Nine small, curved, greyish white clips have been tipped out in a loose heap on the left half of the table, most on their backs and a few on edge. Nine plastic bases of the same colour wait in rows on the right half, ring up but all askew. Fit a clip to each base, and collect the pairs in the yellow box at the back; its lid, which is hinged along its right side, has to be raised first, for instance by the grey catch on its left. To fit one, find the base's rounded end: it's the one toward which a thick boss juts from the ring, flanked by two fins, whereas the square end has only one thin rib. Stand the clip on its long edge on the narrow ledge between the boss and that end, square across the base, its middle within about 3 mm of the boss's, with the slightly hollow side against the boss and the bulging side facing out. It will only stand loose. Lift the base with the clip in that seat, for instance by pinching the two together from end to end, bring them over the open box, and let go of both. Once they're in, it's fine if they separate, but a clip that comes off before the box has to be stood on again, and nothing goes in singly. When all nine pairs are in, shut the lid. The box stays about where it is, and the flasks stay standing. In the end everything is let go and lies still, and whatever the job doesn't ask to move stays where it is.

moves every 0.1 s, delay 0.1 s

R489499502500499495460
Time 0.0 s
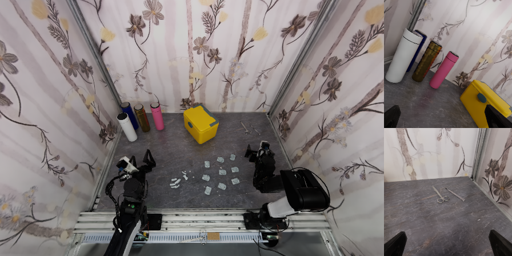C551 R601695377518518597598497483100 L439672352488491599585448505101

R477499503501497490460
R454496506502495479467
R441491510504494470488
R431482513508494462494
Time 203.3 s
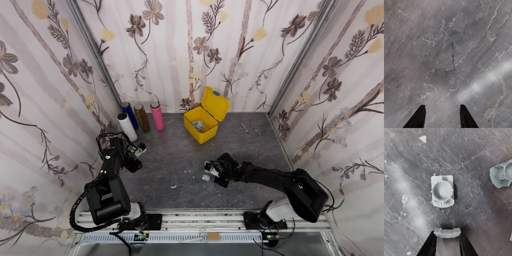C551 R537720337463592515538500593028 L428708351519594528582500443041

R480502506500497503500
R480501508500498503500
R482498508501499503500
R484496507501499504500
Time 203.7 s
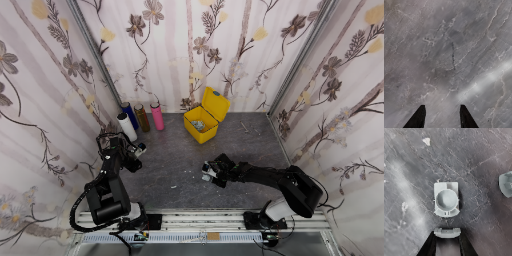C551 R534722337463592514536500593028 L428708351519594528582500443041

R487496506501500503500
R489497506
R489497505
R489497505
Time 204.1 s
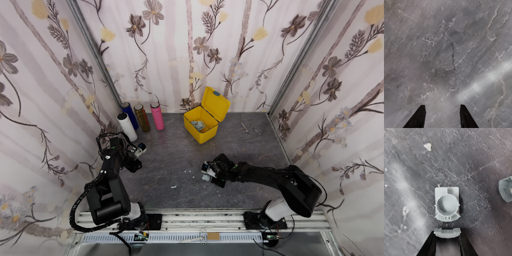C551 R533722337462592514536500593028 L428708351519594528582500443041

R491497505
R494498503
R498499500
R499500499
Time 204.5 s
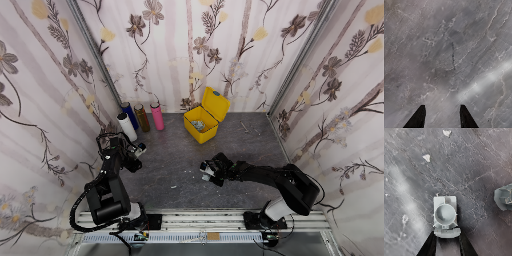C551 R531721339461591515536500593028 L428708351519594528582500443041

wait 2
R499501499
R498501500
R498502500500499500500
R498502500
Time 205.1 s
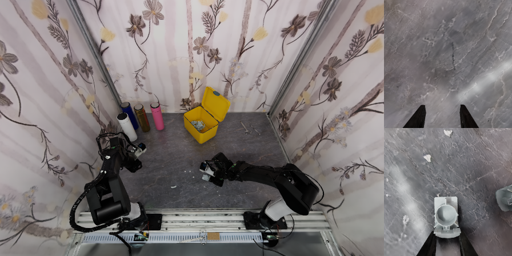C551 R531721338461591514536500593028 L428708351519594528582500443041

R498501500500499501500
R498502500
hold
hold
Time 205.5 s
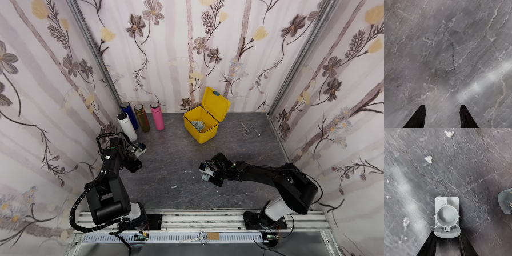C551 R530722338460591514535501594028 L428708351519594528582500443041

hold
hold
hold
hold
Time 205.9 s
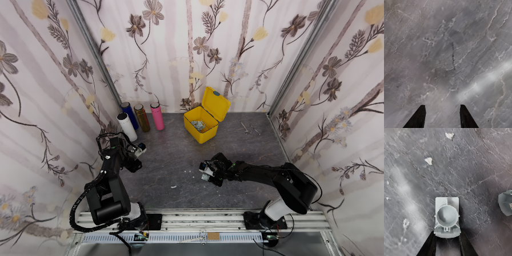C551 R529722339460590514535501594028 L428708351519594528582500443041

hold
R501501499500499500538
R501501499500499500538
R502501499500499500523
R502501499
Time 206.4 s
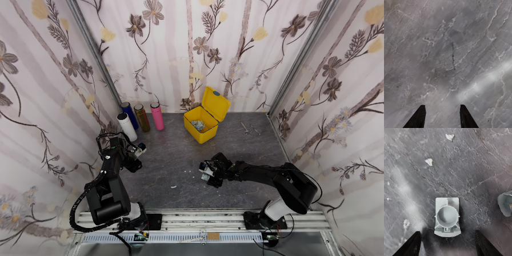C551 R529722339459590514535501594065 L428708351519594528582500443041

R502501499
R502501499
R502501499
R502501499
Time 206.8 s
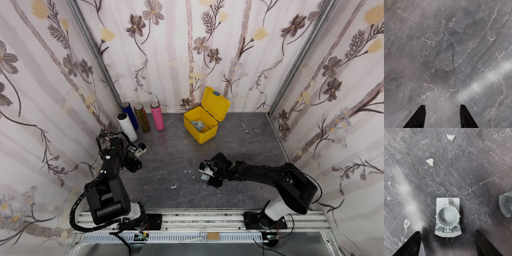C551 R529722338459590514534501594065 L428708351519594528582500443041

R500491499500502499500
R499482500
R498478502498512499500
R495475505498521499500
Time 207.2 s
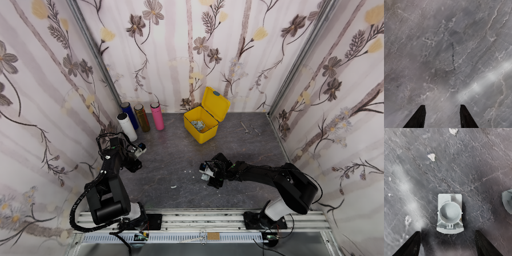C551 R530721338460591513534502594065 L428708351519594528582500443041

R493480506495540498500
R495487507492556496500
R496491508490569495500
R499495511489577494500
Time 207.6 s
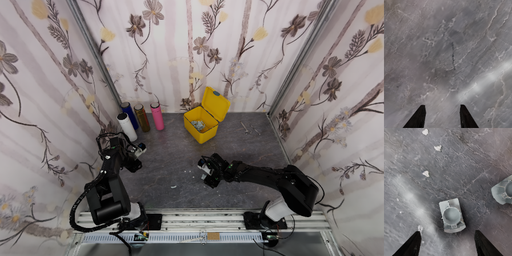C551 R526716337467592519562506579065 L428708351519594528582500443041

R503499510488581493500
R507500508488582492500
R510499506490574492500
R512498503492565492500
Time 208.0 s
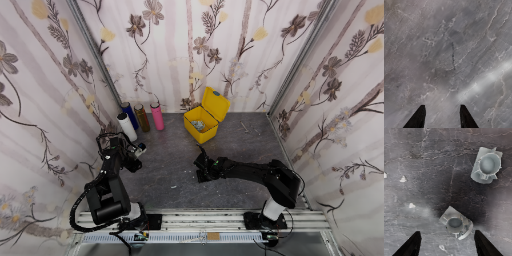C551 R522716339484596523596509528065 L428708351519594528582500443041

R515498500494550492500
R514498498496538492500
R513498498498524493500
R512497499500515494500
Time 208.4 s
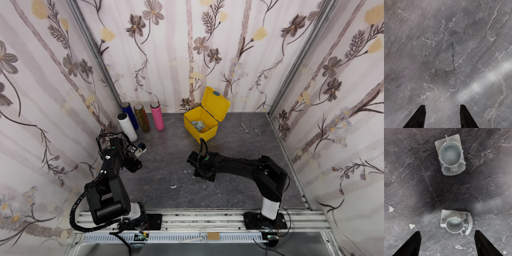C551 R521716340499598518596506473065 L428708351519594528582500443041

R510497500501509494500
R508497501502506495500
R506496502502504495500
R506496503502503495500
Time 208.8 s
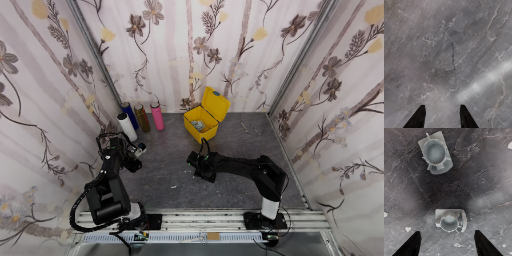C551 R523717339502599516594504465065 L428708351519594528582500443041

R505497502502502496500
R504499501502501497500
R503500500
hold
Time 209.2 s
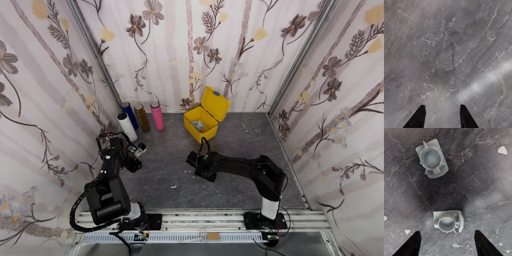C551 R524716340505598518593502463065 L428708351519594528582500443041

hold
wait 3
R500505500
R499509500
R499514500
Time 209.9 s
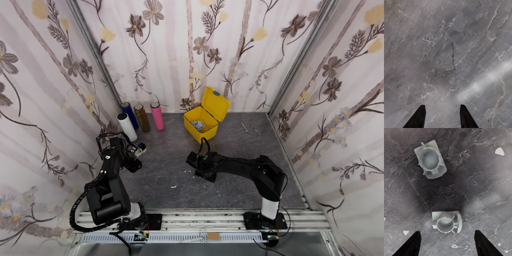C551 R524716340506598518593501463065 L428708351519594528582500443041

R500517500500499500500
R500518499
R500516500
R499511500
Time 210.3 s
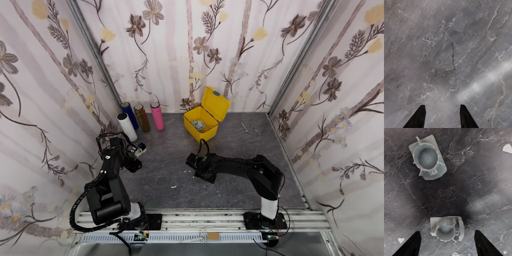C551 R524720340507598518593500463065 L428708351519594528582500443041

R500507500
R500505499
R501505499
R502504499
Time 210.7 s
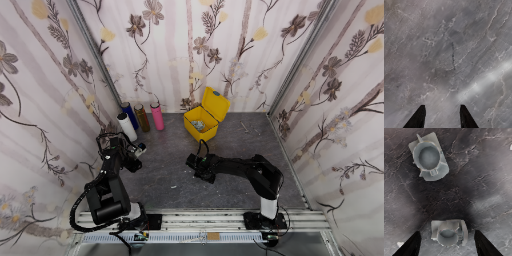C551 R524721340506598518593501463065 L428708351519594528582500443041

R502504498
R502503498
hold
hold
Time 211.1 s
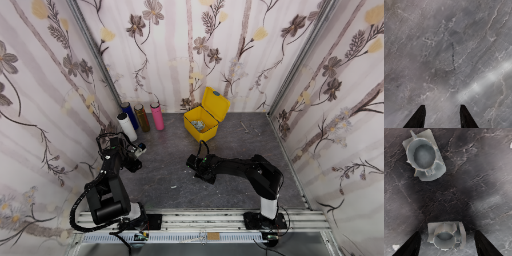C551 R524722340507598518593500463065 L428708351519594528582500443041

hold
hold
hold
hold
R500499500500499500470
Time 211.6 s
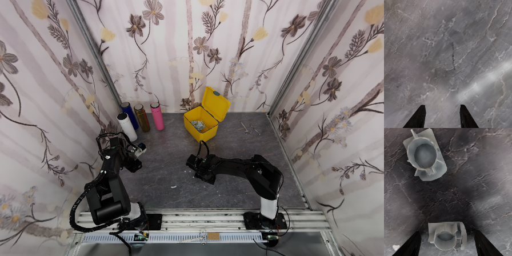C551 R524722340506598518593501463065 L428708351519594528582500443041

R500499500500499500470
R500499500500500500483
R500499500500500500495
R500499500500500500495
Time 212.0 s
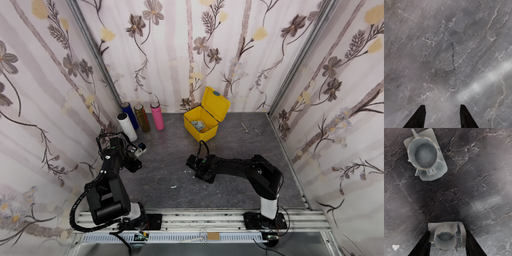C551 R524722340507598518593501464041 L428708351519594528582500443041

R500499500500500500495
R500499500500500500505
hold
R500489500
R501478500
R504466513503496501500
R505454526507492503500
R509447551513482505500
R515446572518474505500
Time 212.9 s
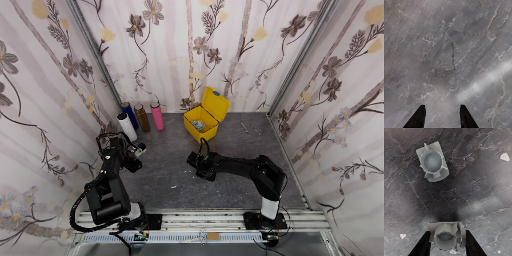C551 R525715342505598520595502469041 L428708351519594528582500443041

R518447585522467505500
R514447589525462505500
R508444591527459506500
R503441591528456508500
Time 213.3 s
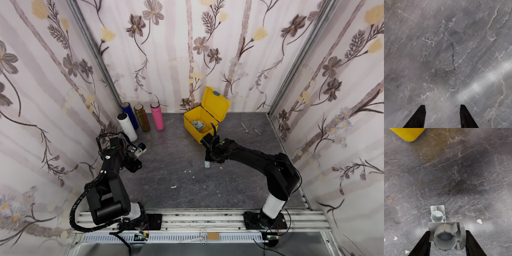C551 R535703365496594535600507494041 L428708351519594528582500443041

R500438593529455509500
R499436592530454509500
R477447590527458509500
R456463586522461508500
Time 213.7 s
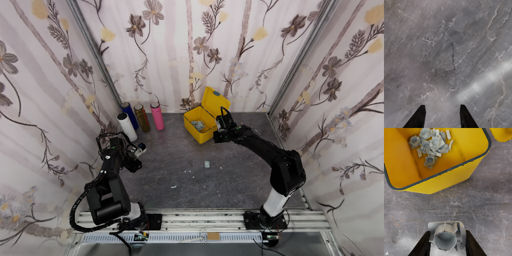C551 R541688393475583550595510531041 L428708351519594528582500443041

R436478578517466508500
R427484570513469509500
R438498554510477508500
R448512540507483507500
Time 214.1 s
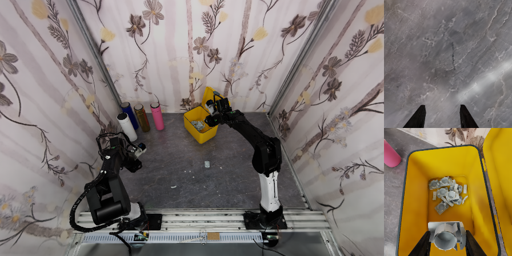C551 R528683418458574553583507556041 L428708351519594528582500443041

R462533524502489505500
R469545521501493504500
R473548520501496504500
R473543523503497505500
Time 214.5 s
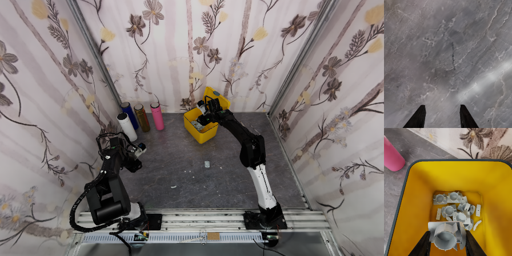C551 R516692428450571549575508565041 L428708351519594528582500443041

R476525523506498506500
R479511521507498507500
R485497516507499507500
R488487515508499507500
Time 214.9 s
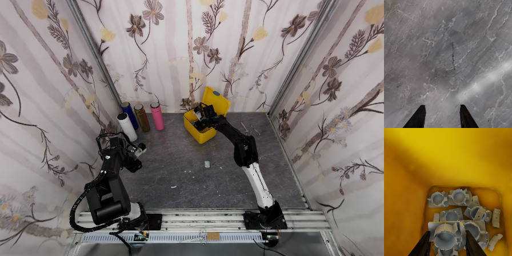C551 R511710431450574546574509567041 L428708351519594528582500443041

R490486513507499507500
R491488511506499506500
R492489510505499506500
R492490509504499505500
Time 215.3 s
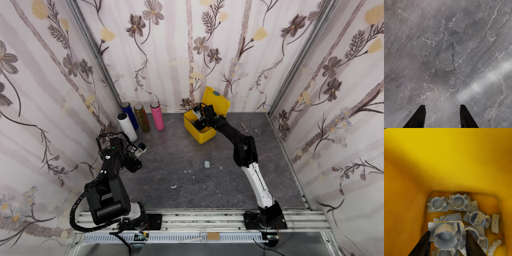C551 R510709432449572547574508567041 L428708351519594528582500443041

R493491508504499505500
R495495505502499504500
R497501501
R499504500
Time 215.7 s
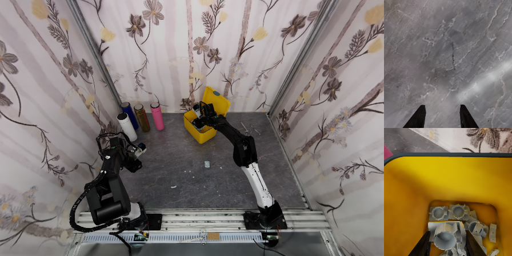C551 R508705435446567550573508568041 L428708351519594528582500443041

R501505500
R501503500
hold
R501497500
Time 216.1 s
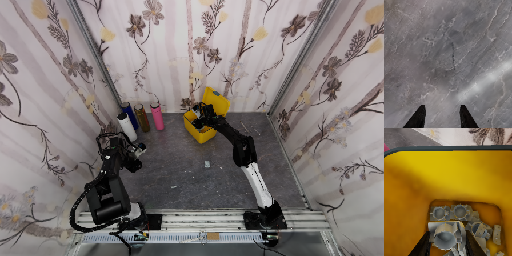C551 R508707435445568549573509568041 L428708351519594528582500443041

R501497500
hold
hold
R501501498
